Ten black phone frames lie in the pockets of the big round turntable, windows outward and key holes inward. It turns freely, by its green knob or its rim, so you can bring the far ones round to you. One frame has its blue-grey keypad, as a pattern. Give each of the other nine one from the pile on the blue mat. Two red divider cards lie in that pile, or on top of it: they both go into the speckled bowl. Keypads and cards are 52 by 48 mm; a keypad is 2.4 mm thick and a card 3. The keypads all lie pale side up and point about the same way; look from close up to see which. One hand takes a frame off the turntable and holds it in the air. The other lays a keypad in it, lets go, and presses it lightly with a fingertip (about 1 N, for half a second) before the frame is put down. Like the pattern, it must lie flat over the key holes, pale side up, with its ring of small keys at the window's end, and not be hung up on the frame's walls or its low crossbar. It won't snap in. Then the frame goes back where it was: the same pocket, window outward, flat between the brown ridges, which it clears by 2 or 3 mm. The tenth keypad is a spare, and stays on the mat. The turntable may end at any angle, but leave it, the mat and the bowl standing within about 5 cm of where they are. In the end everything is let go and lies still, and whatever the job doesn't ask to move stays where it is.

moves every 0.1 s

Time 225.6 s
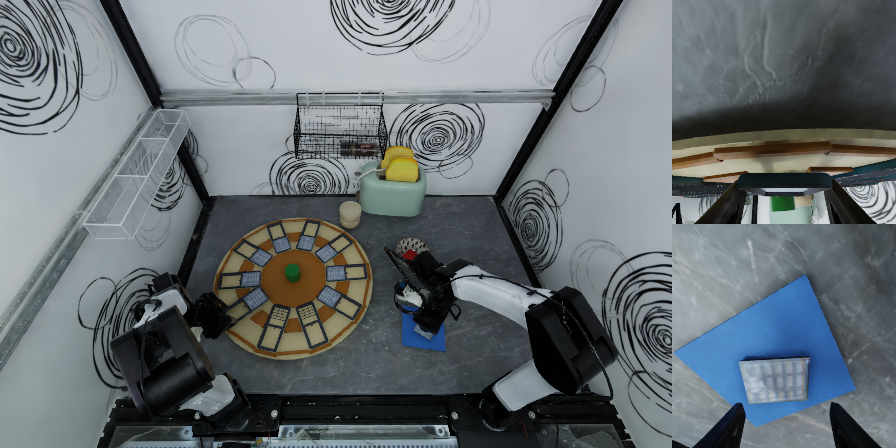C550 R565713338503600502559496580063 L425711339535586537434494575054

R496512494497496503500 L500502498
R495510494497496503500
R495508493496497503500
R495505493496497503500
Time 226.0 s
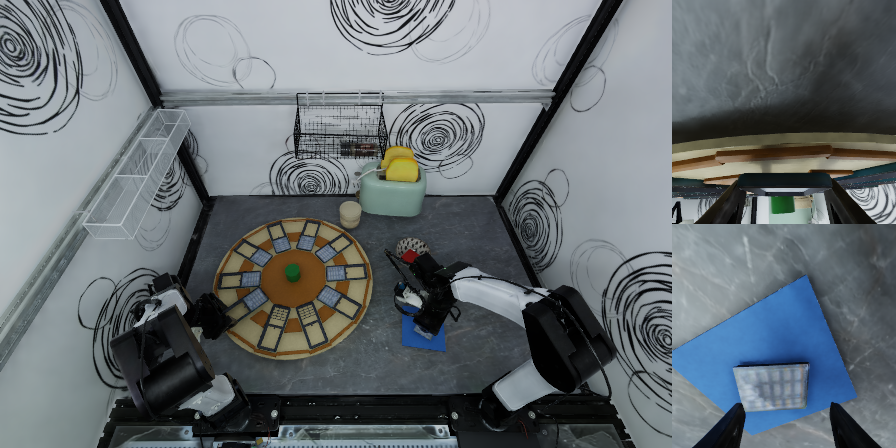C550 R566715338503600503558495581063 L425711339534587536434495575054

R495504492496498503500
R495504492496498503500
R495504492496498503500
R495503492496498503500
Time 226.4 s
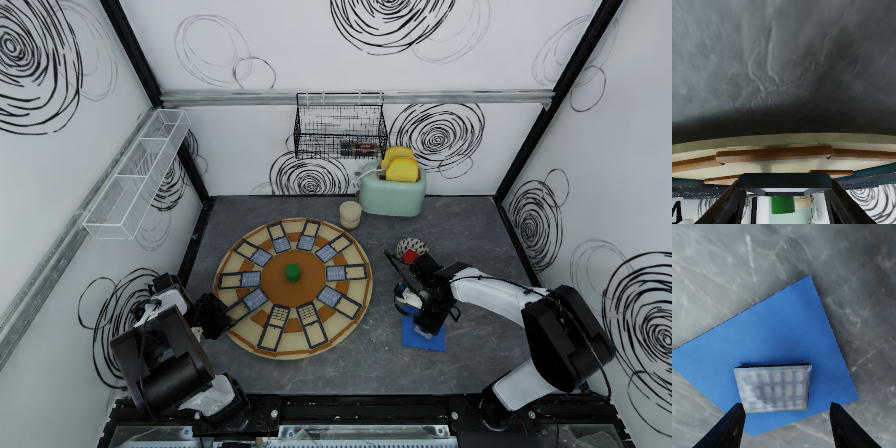C550 R565715338503600503557496582063 L425711339535587536434495575054

R496502493496499503500
R496501495497499502500
R498501496
R499500497
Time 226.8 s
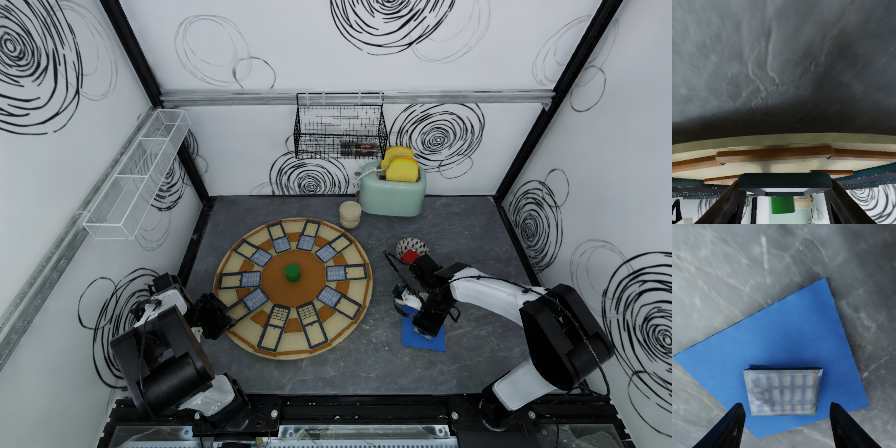C550 R564716337500600500557500583063 L425711339535587536434495575054

hold
hold
hold
hold
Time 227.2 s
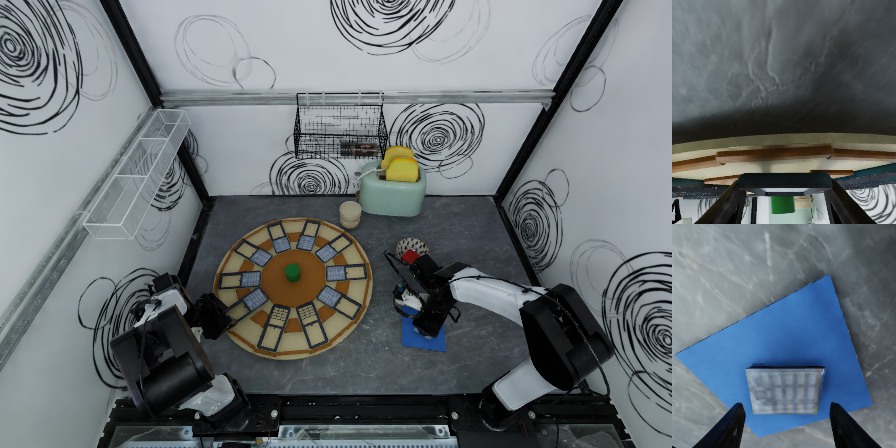C550 R564716336500600499556500583063 L425711339535587536434495575054

hold
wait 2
R500503501 L501501500499500499490
R500506501 L501502500
R500509501 L501503500
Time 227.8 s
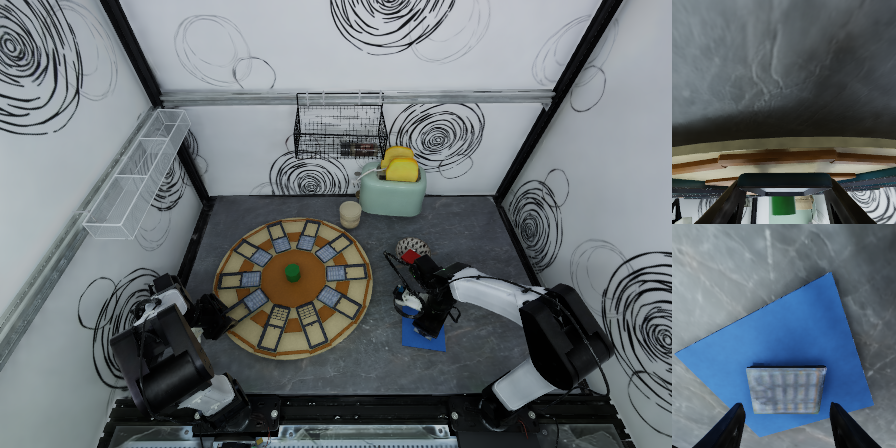C550 R565716336501600499556501583063 L425712339535587535434496575054

R500509501 L500502500499500499490
R499509502 L500502500
R499508503 L501503500499500498490
R499506503 L501503500
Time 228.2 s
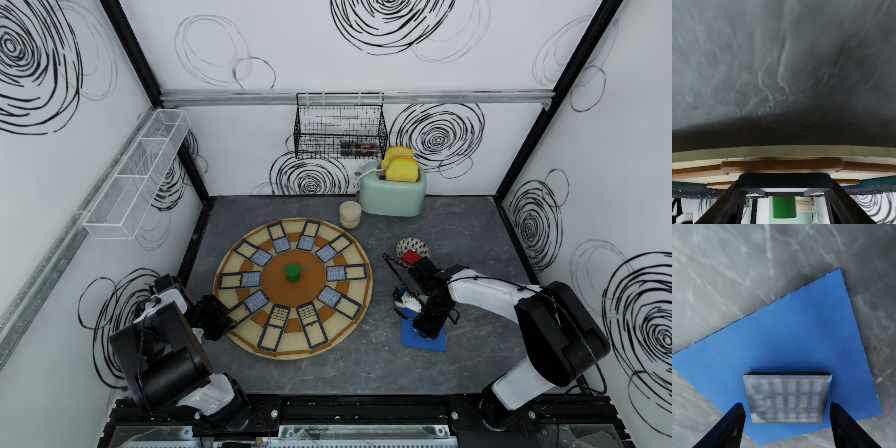C550 R565718336501600498556501583063 L425713338536587534434498575054

R499504503 L501502500499500499490
R499503503 L501502501
R499502503
R499502502
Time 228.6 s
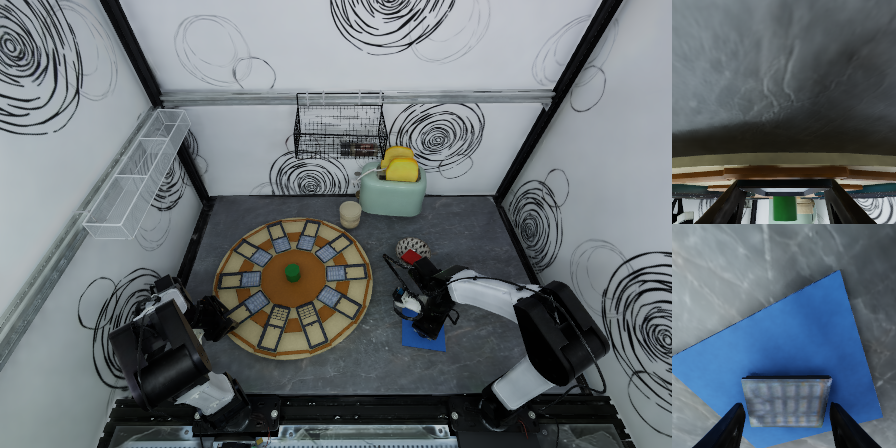C550 R565719336501600499556501583063 L425714338537587533434500575054

R499502502
hold
hold
hold
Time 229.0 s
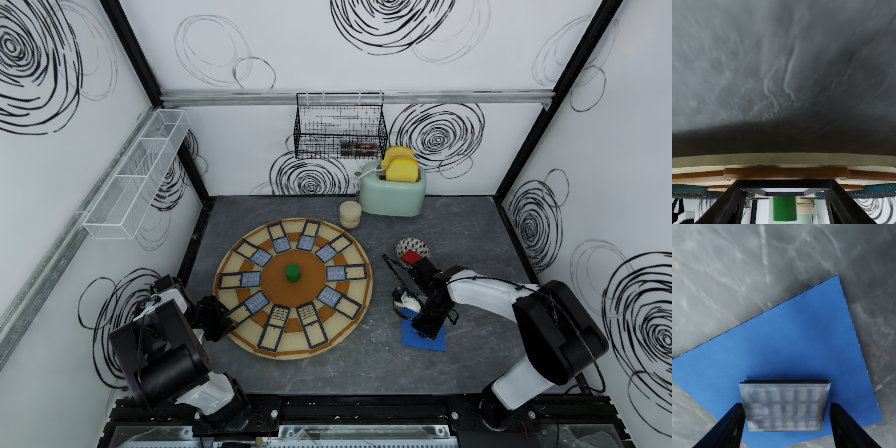C550 R564719336500600499556500583063 L425714338537587533434500575054

hold
R501500500500500500483 L499502501500500500522
R501500499500500500483 L499504500499500501522
R500500500500500500490 L499504500499500501516
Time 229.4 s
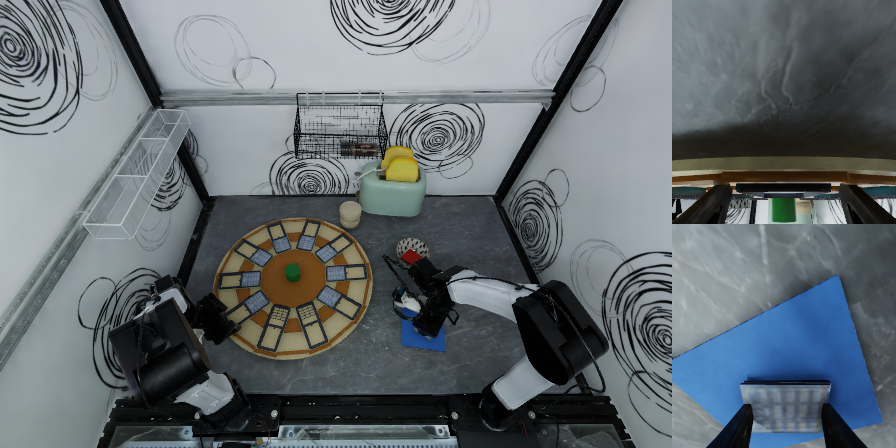C550 R564719336500600499556500583051 L425714338537587533433500575074

R500499500501500500495 L499503500
R500497500500500500495 L500504499
R500494500500500500495 L500504498
R500488500500500500505 L496505503499504501500
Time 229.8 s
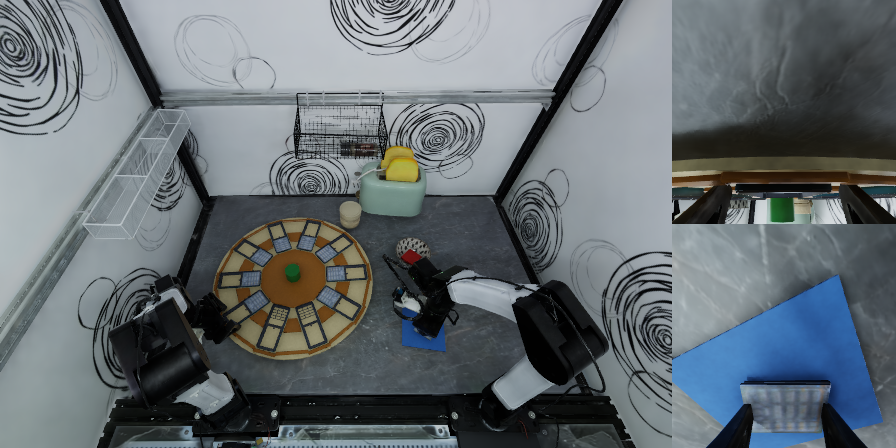C550 R564719336500600499556500583051 L425714339537587534433499574074

R500483500 L492506508499508501500
R500476500 L485505518499515501500
R499471503 L480505524498520502500
R498476504 L480505527498524502500
